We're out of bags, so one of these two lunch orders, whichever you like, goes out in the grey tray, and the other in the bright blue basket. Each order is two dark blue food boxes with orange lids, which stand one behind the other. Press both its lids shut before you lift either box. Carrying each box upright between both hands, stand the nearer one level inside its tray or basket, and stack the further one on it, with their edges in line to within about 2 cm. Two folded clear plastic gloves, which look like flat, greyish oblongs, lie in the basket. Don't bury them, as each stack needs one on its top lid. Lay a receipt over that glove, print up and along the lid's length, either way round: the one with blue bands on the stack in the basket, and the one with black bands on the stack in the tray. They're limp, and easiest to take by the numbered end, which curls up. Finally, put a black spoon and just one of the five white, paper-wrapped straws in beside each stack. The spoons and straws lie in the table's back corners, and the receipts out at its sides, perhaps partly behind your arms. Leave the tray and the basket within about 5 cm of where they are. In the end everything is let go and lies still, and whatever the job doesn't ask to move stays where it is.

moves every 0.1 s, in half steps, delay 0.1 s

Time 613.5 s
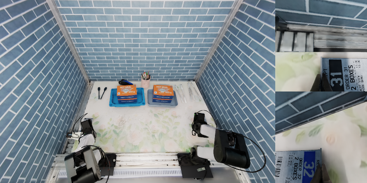C550 R630713327571569516487534407001 L391714316434573516502480598001

R498506499 L506504502
R499506498 L506504502
R499484504508500500500 L502482507511500499500
R501462511519500499500 L501460511521498497500
R503434519532500496500 L501434519534500496500
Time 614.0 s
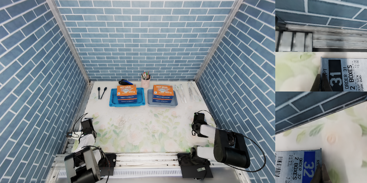C550 R630712327571568517487536408001 L391712317433572518502478597001

R504416524540500496500 L504420524541502494500
R502416525542500497500 L507418531541502492500
R503418528542500498500 L509420535542504490500
R501422535542498498500 L510428540544506491500
R503418544544498499500 L511434538544506491500
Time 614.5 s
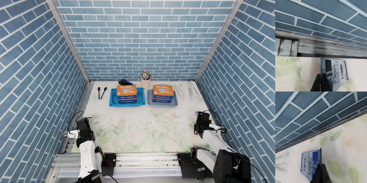C550 R631696332574557535489562422001 L390696322431562538502449586001

R504412555549496496500 L509432544548506492500
R504404563555496496500 L508426548551506495500
R506400566557496494500 L505420553555506496500
R505394567562496493500 L504412557560508499500
R506396566560496493500 L503408559562508500500
